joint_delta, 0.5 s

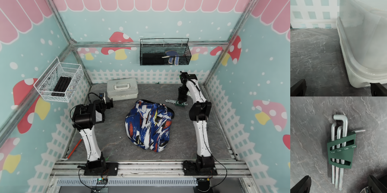R joints 4 151 155 -89 0 106, 507 -263 78, 5 1 -100, -98 21 -5, 80. L joints 10 125 50 55 11 2, 515 371 41, 94 0 -33, 0 -100 1, 94. Camera -111 43 881, 62 -1 -78, 0 -100 1

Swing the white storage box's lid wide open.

R500498490505503500499
